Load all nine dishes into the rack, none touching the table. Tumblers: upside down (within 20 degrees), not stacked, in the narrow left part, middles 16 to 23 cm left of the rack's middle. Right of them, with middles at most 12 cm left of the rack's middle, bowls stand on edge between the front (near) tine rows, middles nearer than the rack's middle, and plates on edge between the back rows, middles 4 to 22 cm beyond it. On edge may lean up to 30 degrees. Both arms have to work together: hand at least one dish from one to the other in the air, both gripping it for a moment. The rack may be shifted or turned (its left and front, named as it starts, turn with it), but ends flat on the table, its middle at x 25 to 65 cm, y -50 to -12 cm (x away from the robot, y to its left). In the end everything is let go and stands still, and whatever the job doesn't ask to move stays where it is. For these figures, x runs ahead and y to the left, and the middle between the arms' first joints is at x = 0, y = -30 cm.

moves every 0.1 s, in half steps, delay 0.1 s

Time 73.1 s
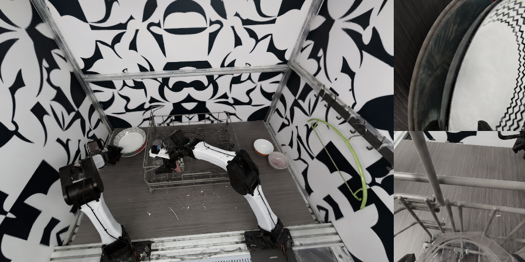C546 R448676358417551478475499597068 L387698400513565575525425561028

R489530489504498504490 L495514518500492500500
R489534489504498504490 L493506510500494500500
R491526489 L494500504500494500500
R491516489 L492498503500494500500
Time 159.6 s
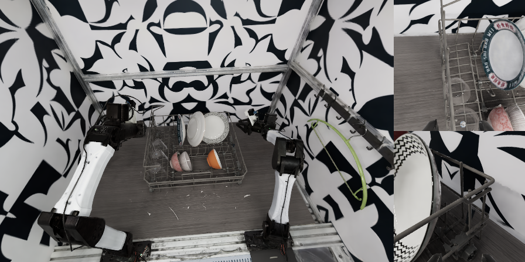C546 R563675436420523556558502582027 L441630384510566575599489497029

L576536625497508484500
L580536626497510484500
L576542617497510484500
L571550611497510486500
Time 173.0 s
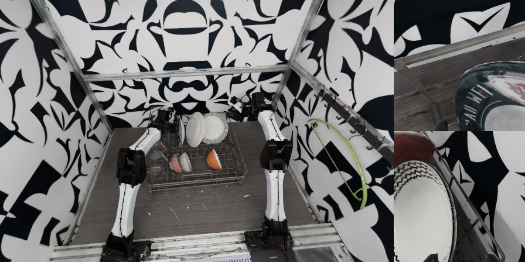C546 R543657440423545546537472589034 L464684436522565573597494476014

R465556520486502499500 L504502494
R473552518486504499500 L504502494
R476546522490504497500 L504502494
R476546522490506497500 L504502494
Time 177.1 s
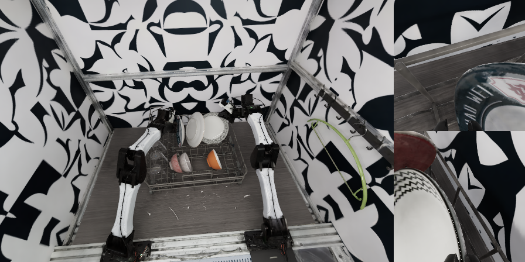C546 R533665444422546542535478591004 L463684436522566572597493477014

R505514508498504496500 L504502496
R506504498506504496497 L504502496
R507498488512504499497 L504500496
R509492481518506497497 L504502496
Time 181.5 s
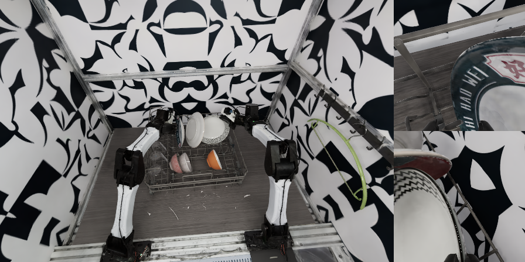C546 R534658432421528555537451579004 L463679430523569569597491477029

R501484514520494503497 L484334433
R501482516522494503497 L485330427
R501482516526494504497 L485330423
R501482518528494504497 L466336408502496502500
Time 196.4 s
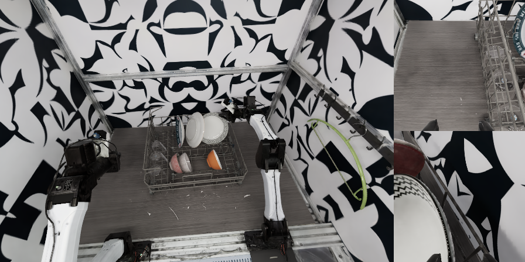C546 R535664445421540548540475588028 L419633344494559580600499508029

R496524498492500501500
R496508498
hold
hold
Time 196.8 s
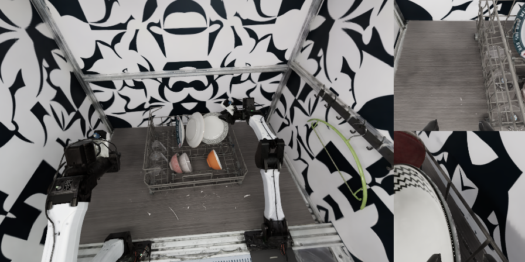C546 R535666445421541546541478589028 L419633344494559580600499508029

hold
hold
hold
R500494500
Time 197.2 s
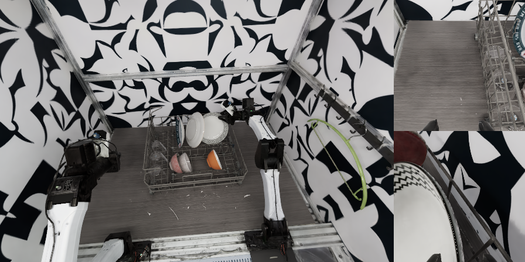C546 R535668445421542546541479589028 L419633344494559580600499508029

R500492500
R500492500
R500492500
R500490500
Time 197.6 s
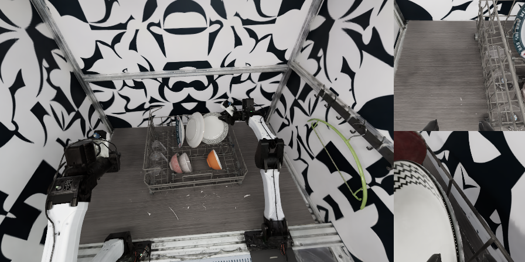C546 R535668445421541546541479589028 L419633344494559580600499508029

R500490498
R500492500
R498494500
R498494500502500500472
R498494500502500500472
R498496498500500500490
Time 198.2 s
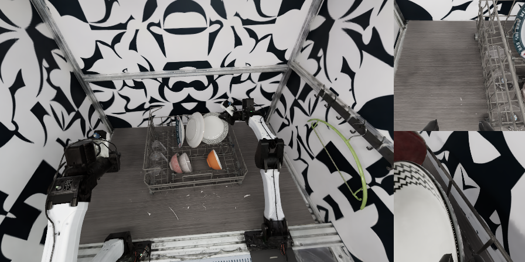C546 R534668445421541545541480589006 L419633344494559580600499508029

R500496502
R502494502
R500494502
R500494502
R500494500
R500494502
R500494502
R500486494510502499496
R503478486518502499496
R503470478526504500496
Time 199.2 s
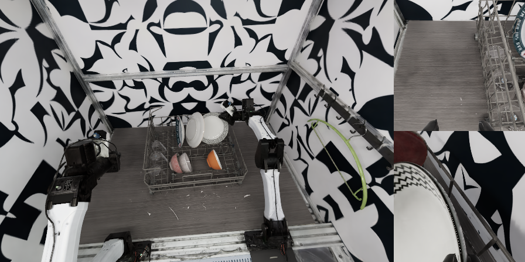C546 R535667444421540547542478588006 L419633344494559580600499508029

R503466478528504502496
R505464480530504502496
R505462482530506502496
R505462482530510502496
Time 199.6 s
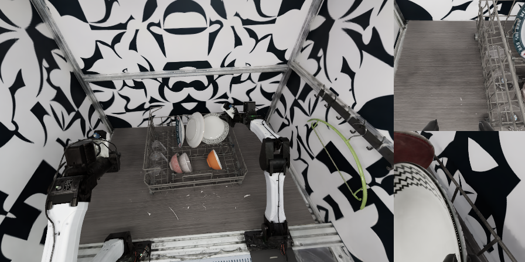C546 R535664439422535553543468584006 L419633344494559580600499508029

R507462484528514502496
R507462486528516502496
R507462486528518502496
R507462486530520502496
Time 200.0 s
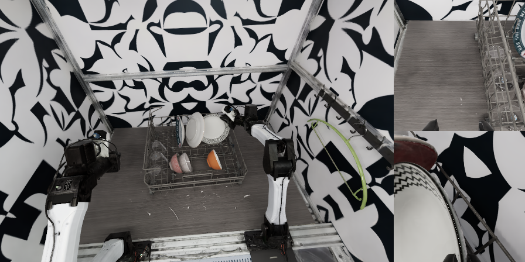C546 R536662435425529560547459578006 L419633344494559580600499508029

R507460486530520502496
R507462488528522500496
R507458488526522502496
R503456488526524500496
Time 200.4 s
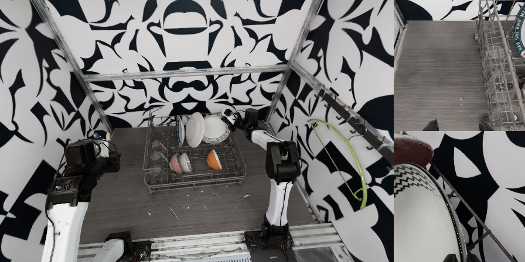C546 R537661432432525569553452570006 L419633344494559580600499508029

R503456486526526502496
R503456486526526502496
R503456486524526502496
R503456486524526502496
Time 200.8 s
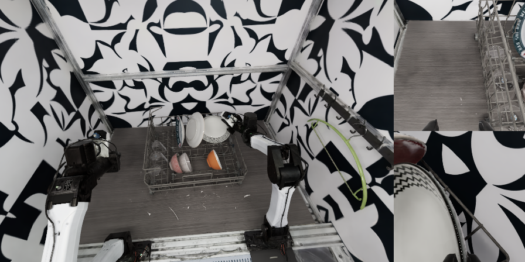C546 R537660429441522578559446560006 L419633344494559580600499508029

R503456486524526504496
R505456486522526503496
R507458486520526503496
R509458487520528503496
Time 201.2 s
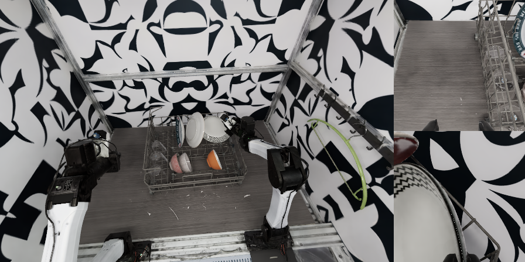C546 R538660427452519585564441549006 L419633344494559580600499508029

R509456487520528503496
R513456487518528505496
R515456485518528505496
R519456485516530507496
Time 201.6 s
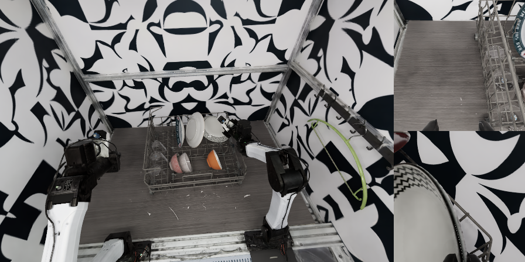C546 R538660425463517591567437539006 L419633344494559580600499508029

R523456487514530507496
R523458491511524509496
R520460493511516509496
R518460495511510509496
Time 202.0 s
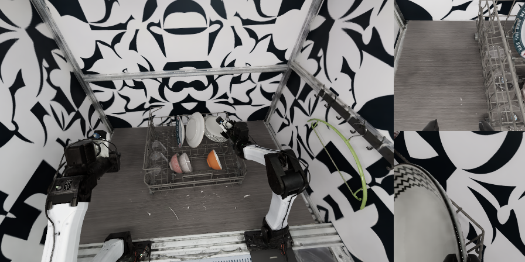C546 R538659424471516594569436532006 L419633344494559580600499508029

R516460495511510511496
R516460495511510511496
R518460495511510511496
R516462497509508509496
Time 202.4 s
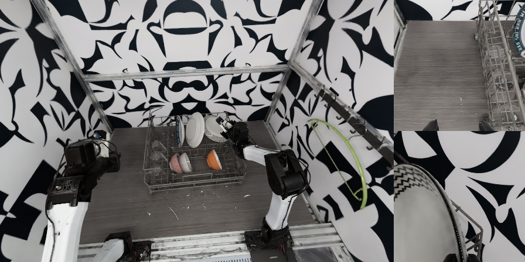C546 R539659423473515595571436530006 L419633344494559580600499508029

R510464501509504509496
R502468502510500507496
R498468502510498505496
R494468500510496503496
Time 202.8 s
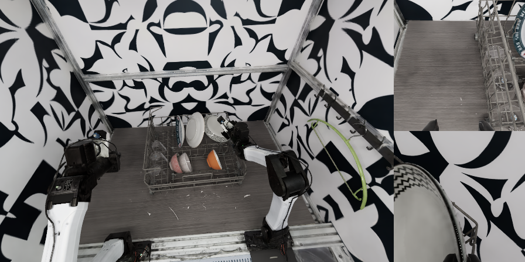C546 R540658423476515596573437528006 L419633344494559580600499508029

R494470500510496503496
R496472502510498503496
R496474502510498503496
R496480502508498503496
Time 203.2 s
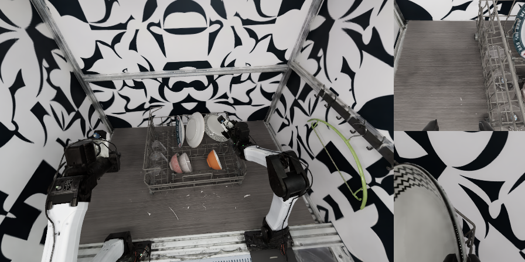C546 R540656423476513596573437527006 L419633344494559580600499508029

R496486502506498502496
R498490502
R498492502
R498494502
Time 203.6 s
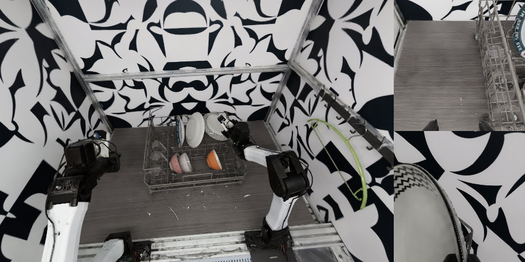C546 R540655423475511596573437526006 L419633344494559580600499508029

R500496502
hold
hold
hold
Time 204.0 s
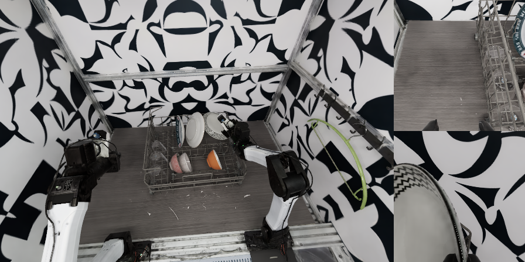C546 R540654423474510596574437526006 L419633344494559580600499508029

hold
R504506502498498500496
R508510503496496502496
R510514505494494502496
R514516505492496501496
R512520505492496501496
R508524505492496501496
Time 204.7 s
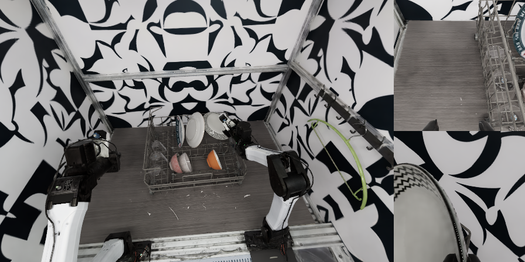C546 R541654424472510596574439528006 L419633344494559580600499508029

R504526504492496501496
R502530504490496501496
R504532504490496499496
R504536504490498499496
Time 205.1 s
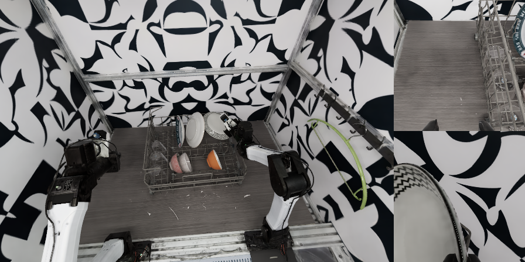C546 R542654424470510595574440530006 L419633344494559580600499508029

R506540506490498499496
R506542506490498499496
R504542506490498499496
R504542506490500499496
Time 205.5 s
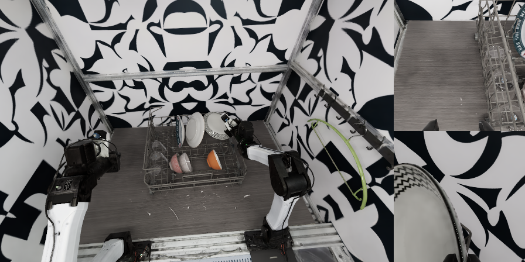C546 R542654424469510595574440530006 L419633344494559580600499508029

R502542506490500499496
R502542506490500497496
R502540506490500497496
R502534504492500497496
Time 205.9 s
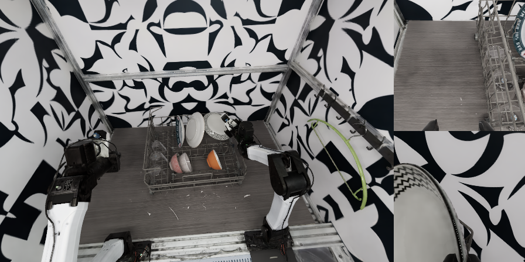C546 R542657424469512594574441532006 L419633344494559580600499508029

R502520502494502498496
R502510498
R502508498
R502508498
R502508498
R502508498
R500508498
R500508498
R500506498
R500506498
R500508498
R500508498
R502508500496500500496
R504510502494498502496
R504512502492498501496
R504514504490498503496
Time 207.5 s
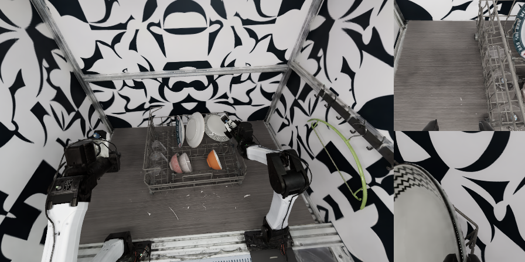C546 R542659425469513594574442533006 L419633344494559580600499508029

R506512504492498501509
R506510504492500501500
R508508505
R508508507
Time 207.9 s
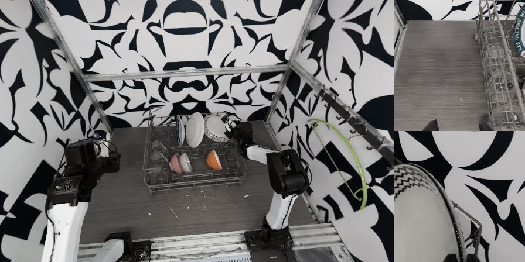C546 R542659424468515594575443534006 L419633344494559580600499508029

R508506505
R506506504496500500514
R504506502
R502510500498500500496
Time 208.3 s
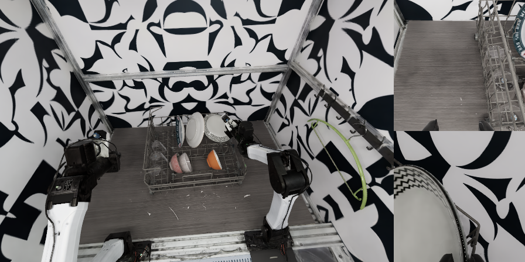C546 R544658426469514594575443533019 L419633344494559580600499508029

R494516498496498500489
R492518495
R496514498
R496514498
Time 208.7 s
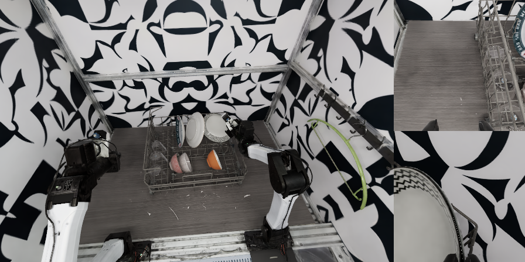C546 R543658426468515594575444534005 L419633344494559580600499508029

R498514498
R498514498496500500505
R498514498496500500505
R500514498
R500514498
R500512498
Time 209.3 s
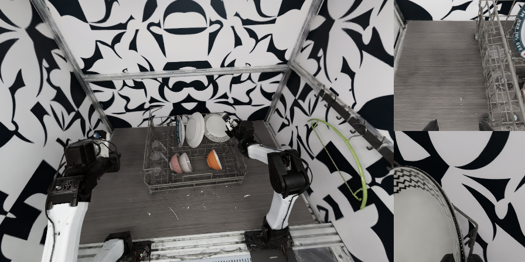C546 R544659425468515594575444535010 L419633344494559580600499508029

R500508500
R500506500498500500507
R500506500498500500507
R500506500
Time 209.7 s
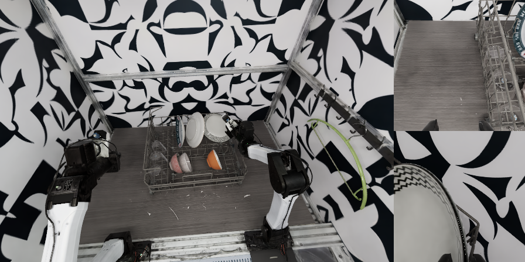C546 R544659425468516594575444535016 L419633344494559580600499508029

R500506500
R500506500
R500506500
R500506500500500500506
R500504500500500500506
hold
